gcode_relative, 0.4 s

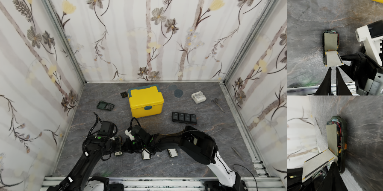R 210 230 27, -5 84 -55, 4 -54 -84, 0. L 204 249 78, 24 -17 -95, 16 -96 22, 11. Camera -100 94 904, 63 0 -78, -2 -100 -2

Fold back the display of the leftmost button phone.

T1 G91 G1 X0.0 Y-0.1 Z0.6 A0.2 B0.1 C0.0 S0.0
T2 G91 G1 X14.0 Y2.2 Z-0.2 A0.1 B0.2 C0.0 S9.7
